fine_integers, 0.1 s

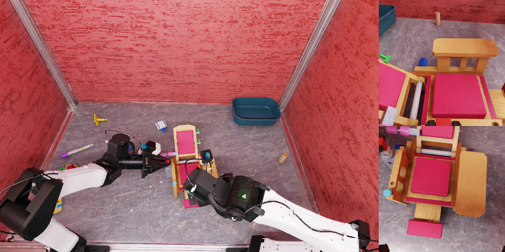R 174 -123 227, 61 13 -78, 26 -97 4, 88. L 292 21 148, 15 -95 -27, -99 -16 1, 11. Camera -117 -55 872, 63 -1 -78, 1 -100 2
17362,-12321,22737,-28917,-3940,-10146,8756,29162,2057,14791,15391,-13092,11622,1134

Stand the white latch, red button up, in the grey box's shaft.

17361,-12321,22736,-28925,-3948,-10134,8880,29381,2150,14018,15227,-13124,11677,32
